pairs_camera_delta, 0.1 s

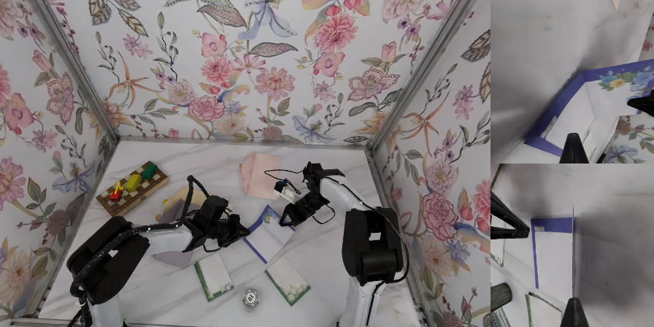R 126 198 865, -58 60 54, 62 -11 78, 1. L 4 231 868, 75 24 62, 61 -62 -50, 0. Camera 861, 1 -62 -78

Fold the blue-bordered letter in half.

R: position x=+0 y=+0 z=-1 rotation rx=+0.1 ry=+0.0 rz=-0.2 grip=-1 | L: position x=+0 y=+0 z=+0 rotation rx=+0.1 ry=-0.4 rz=+0.2
